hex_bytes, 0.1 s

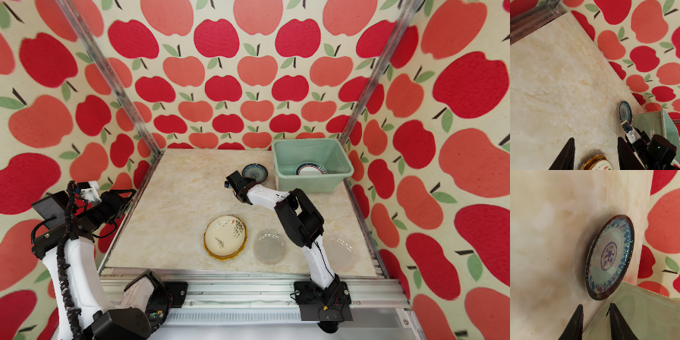R -21 733 508, 15 65 74, 12 -76 64, 26. L -439 527 315, 14 49 86, 60 -73 32, 40. Camera 793, 0 77 63, 100 0 0

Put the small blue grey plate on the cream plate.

8017FE7FA800800800B74800800800800800800913
